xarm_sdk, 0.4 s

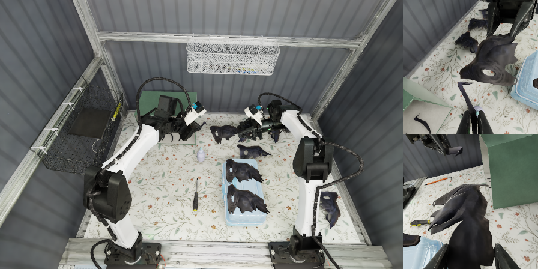R 453 -127 190, -1 95 -31, 97 -6 -22, 46. L 422 66 252, 42 -69 -59, -88 -47 -7, 7. Camera -114 58 877, 62 -1 -78, -1 -100 1
right.set_servo_cartesian([453.2, -126.8, 190.1, -144.2, -67.5, 52.8])
right.set_gripper_position(435)
left.set_servo_cartesian([421.7, 66.3, 251.8, -173.6, -53.3, -66.8])
left.set_gripper_position(64)

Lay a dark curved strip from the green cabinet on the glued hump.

right.set_servo_cartesian([453.1, -126.8, 190.0, -144.2, -67.5, 52.8])
right.set_gripper_position(390)
left.set_servo_cartesian([430.7, -19.8, 259.4, -183.0, -59.1, -80.6])
left.set_gripper_position(30)
